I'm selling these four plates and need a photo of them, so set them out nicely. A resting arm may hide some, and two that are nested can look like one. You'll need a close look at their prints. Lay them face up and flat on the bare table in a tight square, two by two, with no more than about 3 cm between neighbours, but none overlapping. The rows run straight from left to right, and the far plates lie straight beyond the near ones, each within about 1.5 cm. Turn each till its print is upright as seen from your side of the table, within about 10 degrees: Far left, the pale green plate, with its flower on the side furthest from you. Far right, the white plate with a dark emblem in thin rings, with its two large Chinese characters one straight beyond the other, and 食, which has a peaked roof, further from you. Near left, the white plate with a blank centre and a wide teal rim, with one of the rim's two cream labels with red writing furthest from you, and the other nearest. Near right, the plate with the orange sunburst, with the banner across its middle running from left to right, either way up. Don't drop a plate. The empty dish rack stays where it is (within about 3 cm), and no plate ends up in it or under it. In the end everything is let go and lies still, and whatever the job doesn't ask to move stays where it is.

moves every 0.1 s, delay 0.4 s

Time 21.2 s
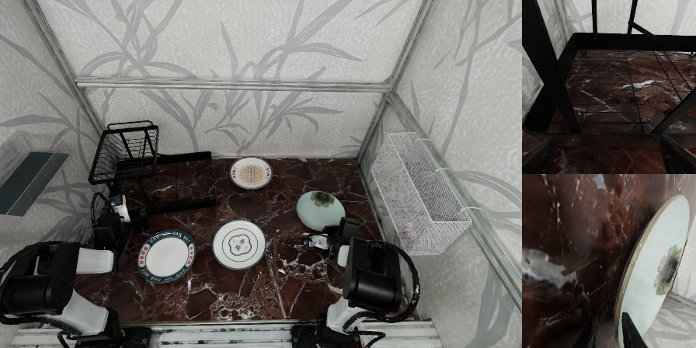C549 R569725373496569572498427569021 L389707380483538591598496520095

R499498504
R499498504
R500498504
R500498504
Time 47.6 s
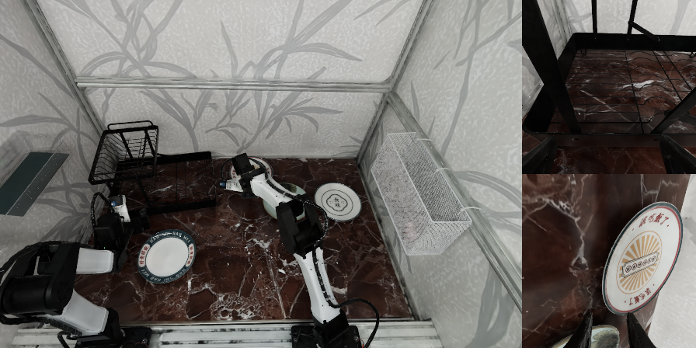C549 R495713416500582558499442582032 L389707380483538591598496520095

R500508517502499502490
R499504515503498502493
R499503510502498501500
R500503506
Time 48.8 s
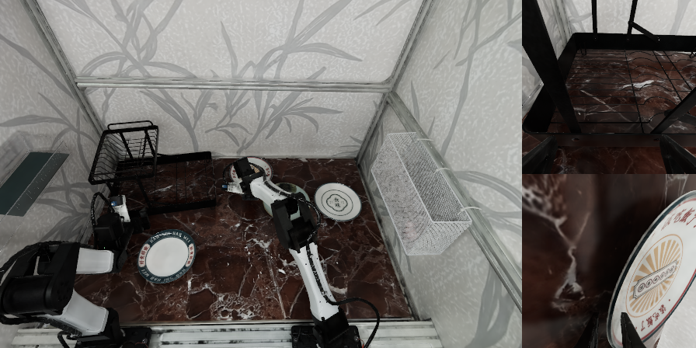C549 R496724422501582558500442582021 L389707380483538591598496520095

hold
hold
hold
R500499500500500500479
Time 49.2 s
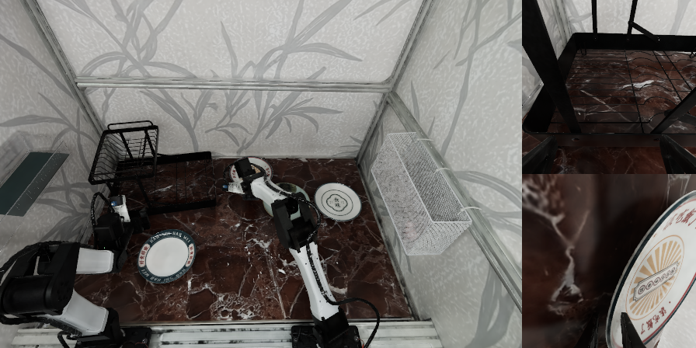C549 R496725423500582558499442582021 L389707380483538591598496520095

R500499500500500500479
R500501498499500500490
R502508492496500499492
R503510490495500498492
R503510490495500498492
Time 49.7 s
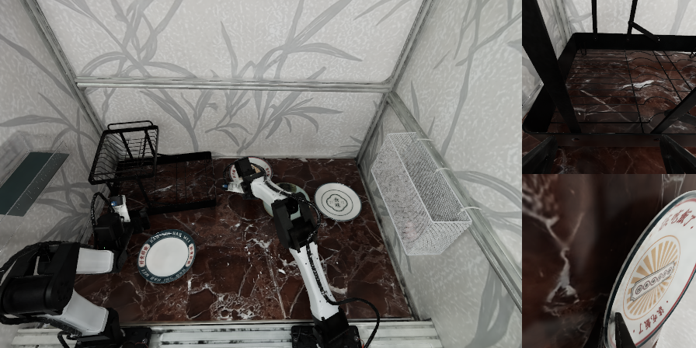C549 R495723425499579561500439579008 L389707380483538591598496520095

R501490494501500499492
R499471496508500501492
R499445493514500501492
R499419493519501501492
R497409495522501501493
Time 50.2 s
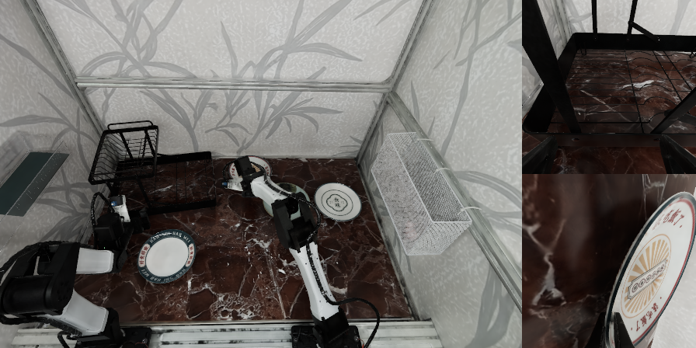C549 R495723425499579561500439579008 L389707380483538591598496520095

R495410495522501501495
R500417493522506501495
R507418492523511502495
R519424483523519502495
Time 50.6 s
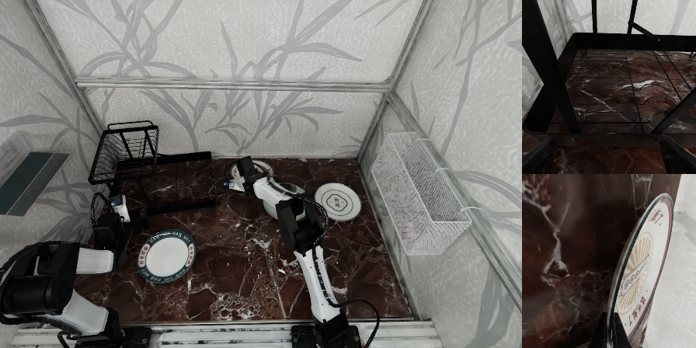C549 R497712420500576565499435576005 L389707380483538591598496520095

R528428475522527503495
R538439465521534503495
R545447458520539503495
R552456453518543503495
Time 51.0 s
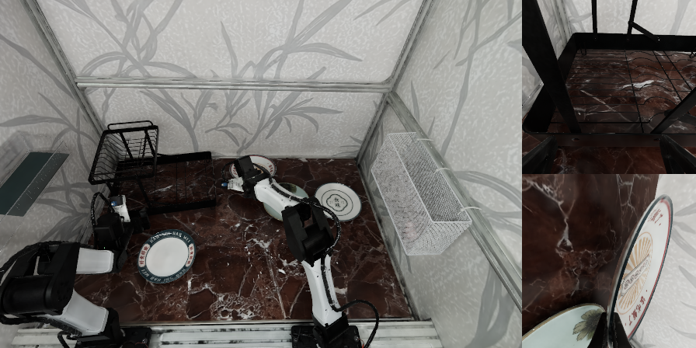C549 R500702412505571570499430572005 L389707380483538591598496520095

R556462451517544502495
R559465451517545501495
R561468449516544500495
R562469449516543498495
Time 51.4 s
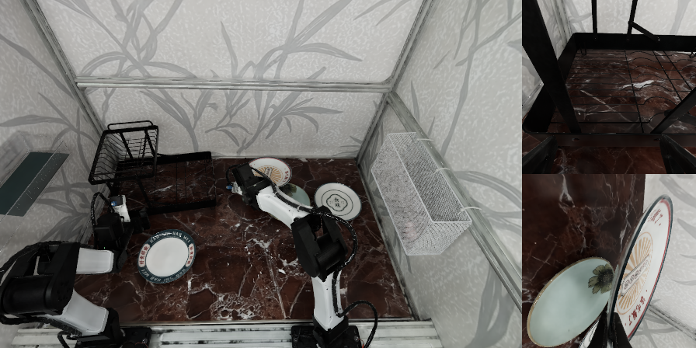C549 R512696397528567568516427566005 L389707380483538591598496520095

R564471449515542497495
R566472450515542496495
R570473451514542495495
R570477453514540495495
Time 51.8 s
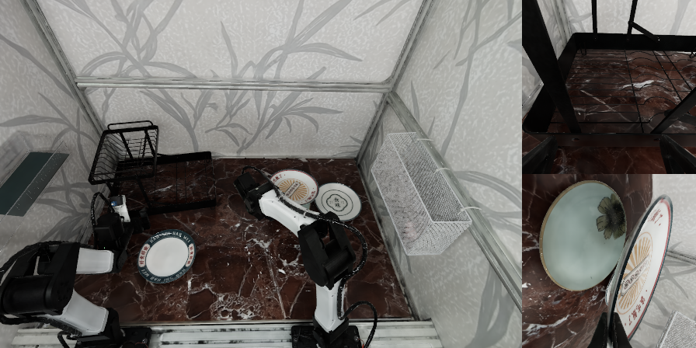C549 R526695384551566555536425556005 L389707380483538591598496520095

R567481455514538494495
R556492465515532496495
R545501474516527497495
R530513485515519498495
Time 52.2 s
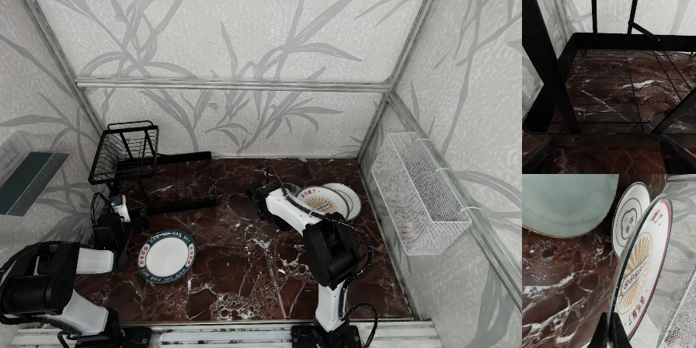C549 R545695368570564530554424536005 L389707380483538591598496520095

R519521494515513498495
R510527502513507499495
R505532506511503499495
R503531508508501499495
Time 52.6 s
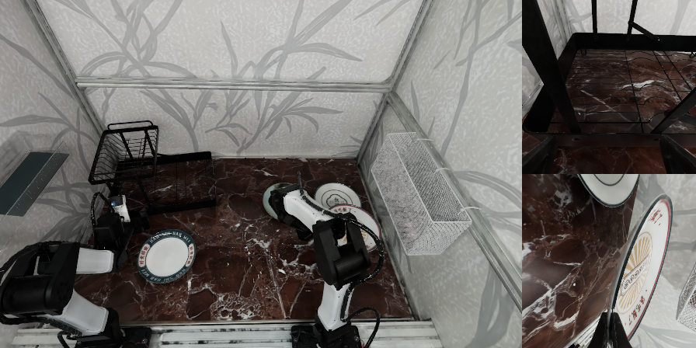C549 R564699355579561504560421512005 L389707380483538591598496520095

R501528509508501498495
R501520510508500498495
R502515510508500498495
R502511508507500498495
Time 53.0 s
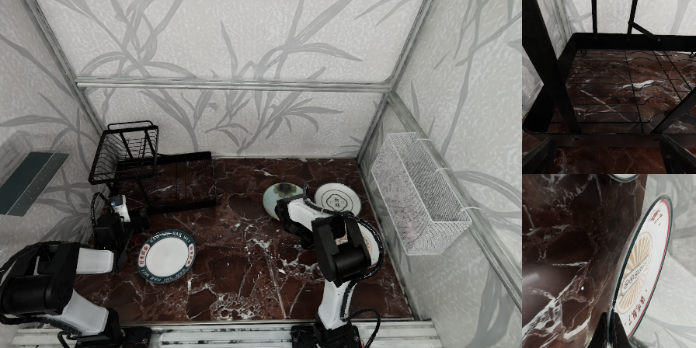C549 R566710352578562500562422507005 L389707380483538591598496520095

R502508508506500498495
R503503507505500497495
R504498507506500497495
R504494508506499496495
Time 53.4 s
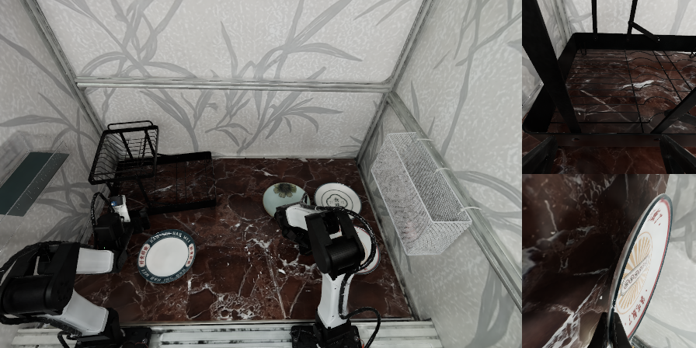C549 R566718351577563500563423506005 L389707380483538591598496520095

R504493507506499496495
R504492507505499496495
R505492507505499496495
R505492507505499496495
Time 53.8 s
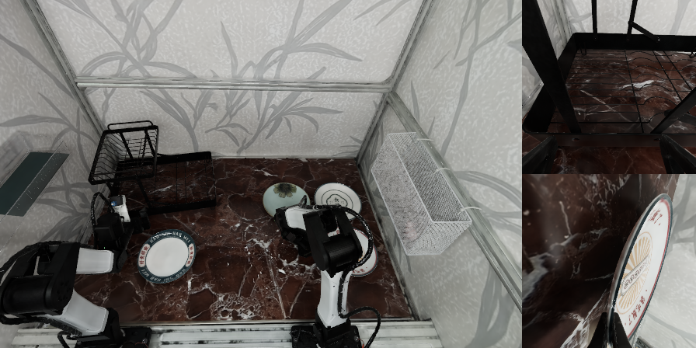C549 R565721351577564499564424506005 L389707380483538591598496520095

R504492507505499496495
R503493505504500496495
R502494503503500498495
R501496502
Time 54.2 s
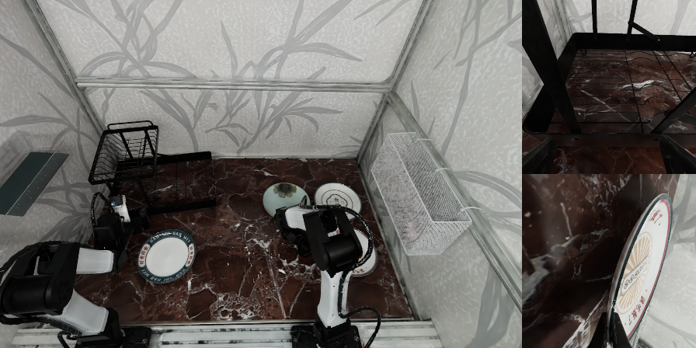C549 R565721352577564500564423505005 L389707380483538591598496520095

R500497502
R500497501
R500498501
hold
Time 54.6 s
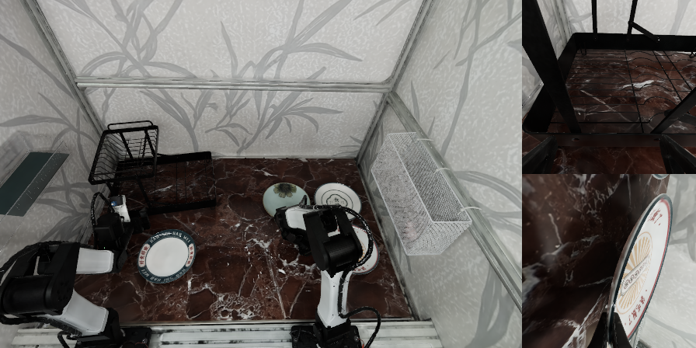C549 R566720353579562502562421503005 L389707380483538591598496520095

hold
hold
hold
R499503501 L504496495499500503491
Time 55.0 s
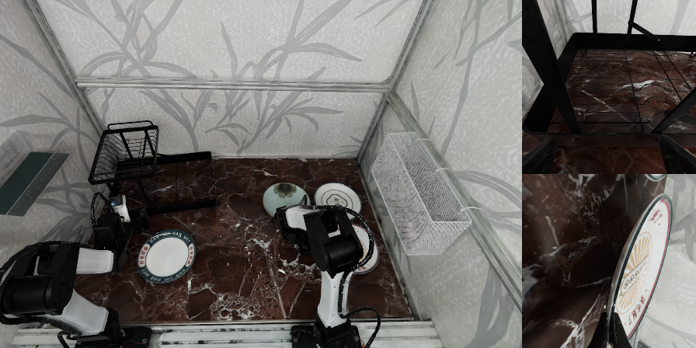C549 R566719353579562503562421502005 L389707380483538591598496520095

R498507502 L507492490497501507491
R498510502 L521491473492503518486
R498513502 L530494456487505529490
R498515500 L538505441479506539486
R499518497 L535515433474505545490
R499517496 L526523431471504546486
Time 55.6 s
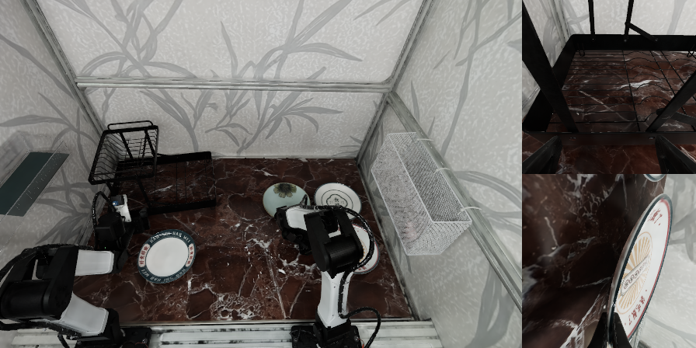C549 R566719353579562503562421501005 L393703378483537591598501518082

R499516495497500501495 L516525431470502547491
R498513495497500501519 L509518438473501545486
R498512495497500501519 L508510442477501542490
R490504495496500501524 L506507443478502539486
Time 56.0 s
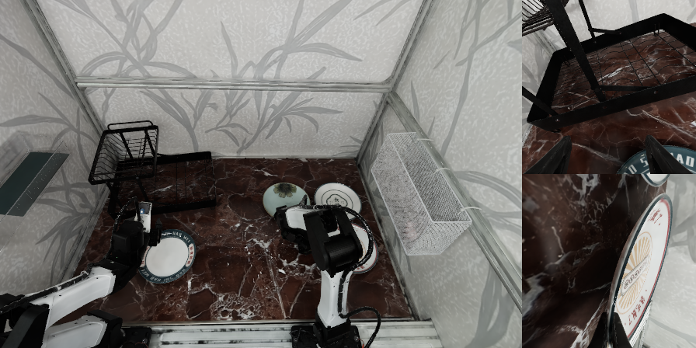C549 R566721354578562504562422500005 L414700362485544588594535498064

R481497495496500501510 L506506441479503538491
R484474494496500501505 L508506439479506538487
R490454493496499501500 L510507437479508537491
R506435483496495502500 L505512447484506530495
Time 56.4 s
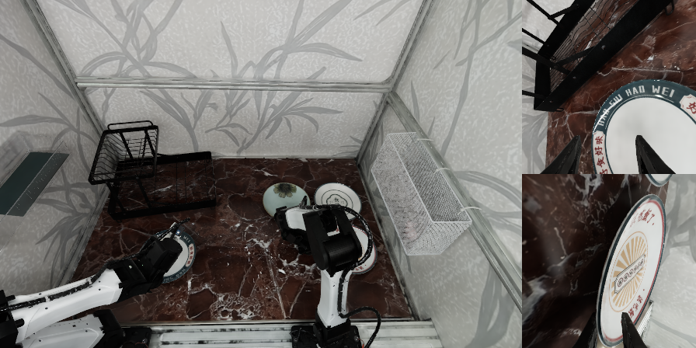C549 R566721354578562504562422499027 L428704345477559577573563473046

R517423476496490502500 L501517457487503522500
R525421470494484501500 L490517472492499516500
R529425467490480499500 L486515483495497512500
R528431469489477496500 L486507491498497508500
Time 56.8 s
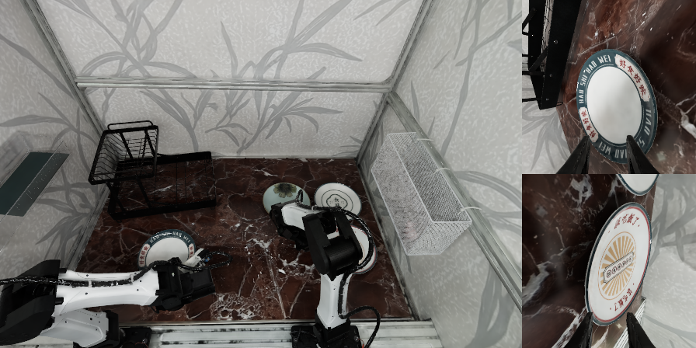C549 R563709355578562507562422500031 L442708327470567568545573449033

R526432475490475494500 L487502495499498507500
R524427484495474490500 L487499496499499507500
R523420491501474487500 L487498497500499507500
R523417491503474482500 L487498498500499507500
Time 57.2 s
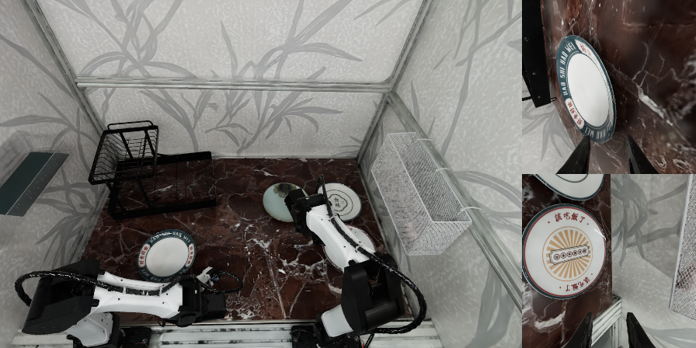C549 R573679346575562522563422504031 L442715320464569563539573443033

R524415491505475478500 L487498498500499507500
R522421490503475475500 L487498498500499507500
R519426491502473475500 L489498499500500506500
R512437501501472478500 L492498499500500504500
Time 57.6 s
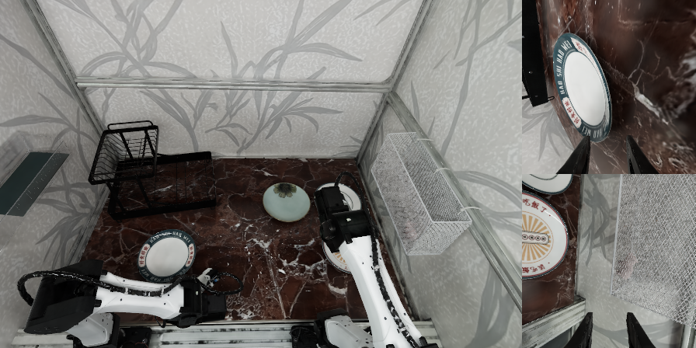C549 R582657338576554537554416511031 L442715320465569563539572443033

R506443512502471480500 L496498500
R498454525503470484500
R494459529505470486500
R490465531506472489500
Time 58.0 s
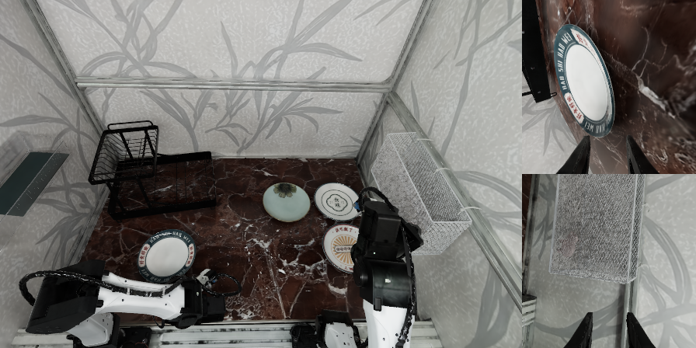C549 R595632321581532548531406510031 L439714319460567562536574443033

R489469529507475490500
R488474528507479492500
R489477525507482493500
R491478521506486494500
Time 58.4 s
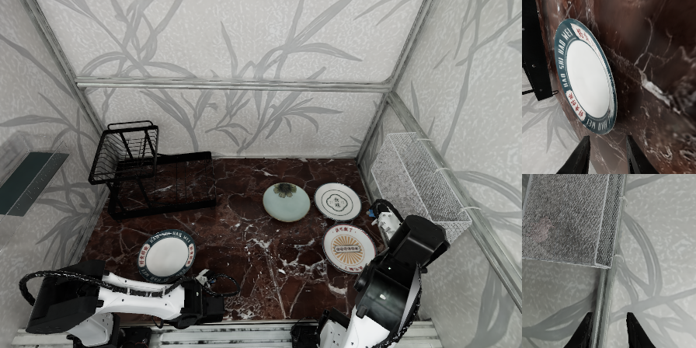C549 R599625319579526556521403515031 L439714319459567562535574443033

R494479518506489494500
R495479517506490494500
R495480517506490494500
R496482515506492495500
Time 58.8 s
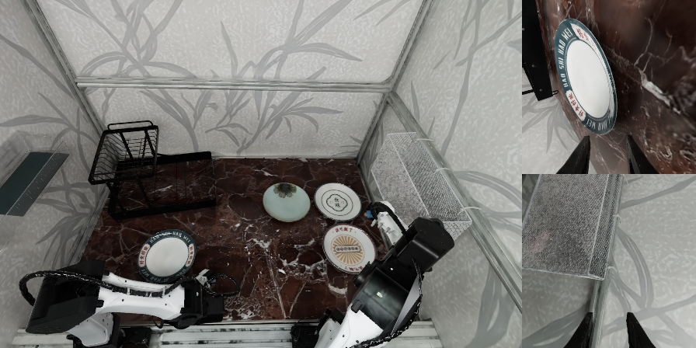C549 R597624322573525564519403516031 L439714319459567562535574443033

R498485512505494496500
R500490508503496497500
R500495506501497499500
R500499503
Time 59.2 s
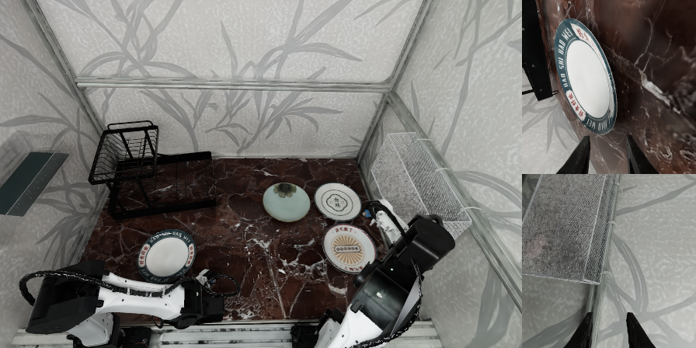C549 R596621324571521567516402515031 L439714319459567562535574443033

hold
R501502499
R501502498
R500502499
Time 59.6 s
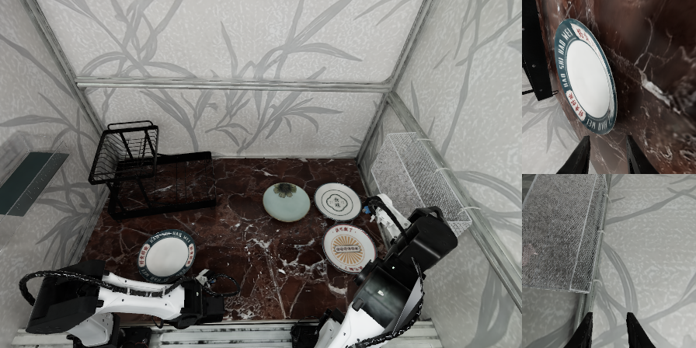C549 R596618327568517571512401512031 L439714319459567562535574443033

R500502499
R501502498
R501502498
R500502499
R500502499
R500502499
R500502499
hold
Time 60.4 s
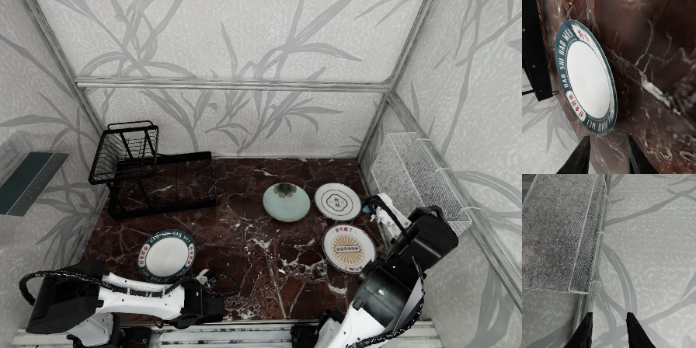C549 R596618327568517571512401512031 L439714319460567562535574443033

hold
hold
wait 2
L500507504
L500515508
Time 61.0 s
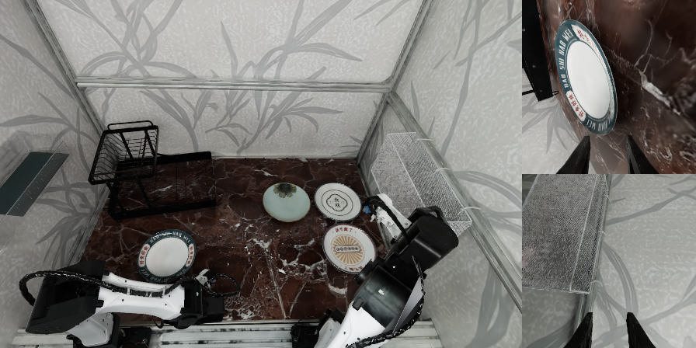C549 R596618326568517571513402512031 L439714319460567562535574443033

L499521512
L494525514
L491524515499500503500
L491521514
L492517513500500502491
L492515512500501502491
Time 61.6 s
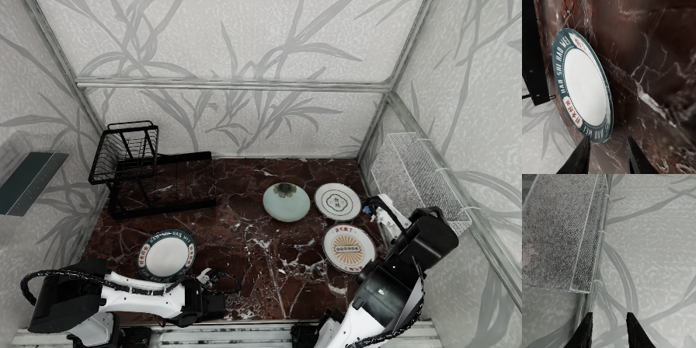C549 R596618326568517571512402512031 L440718322462568563537574443033

L492513509500501503490
L491512508499500503495
L492510505
L492508503
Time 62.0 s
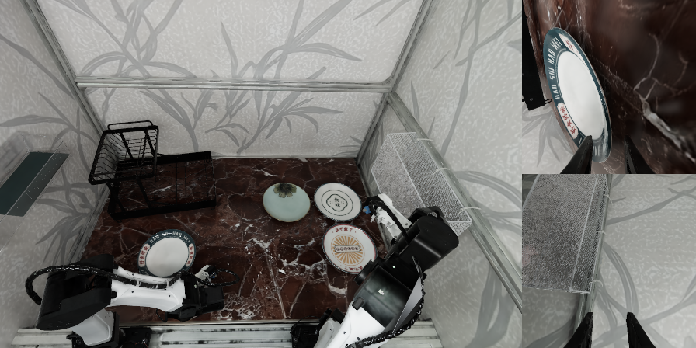C549 R596618326568517571512402512031 L439722326462568563537574443025

L492507500499500503500
L492507500499500503500
L491507500499499503500
L491506500499499503500
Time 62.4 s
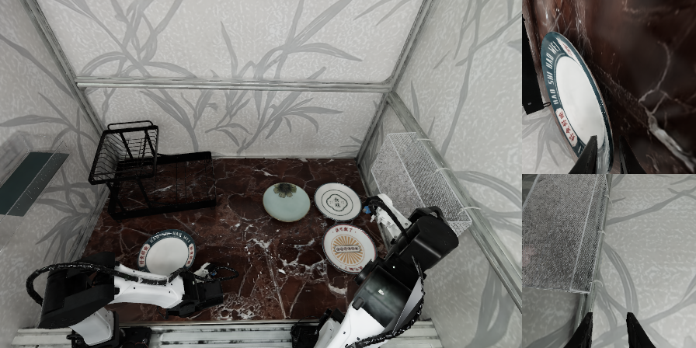C549 R596618326568517571512402512031 L438723328462568563537573443020

L493505500500499503500
L496504500
L498502500
hold
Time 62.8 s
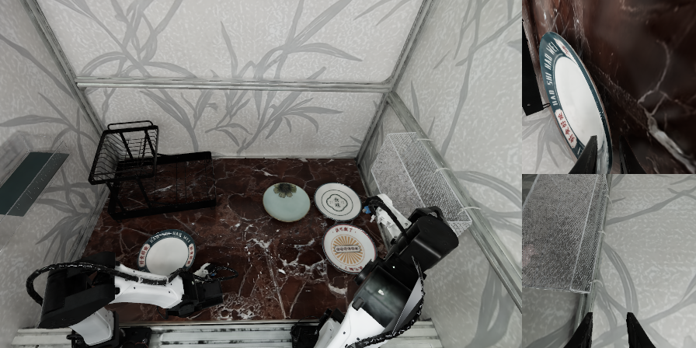C549 R596618326568517571512402512031 L437724328462568563536574443020

hold
hold
L500500500500500500479
L500500500500500500479
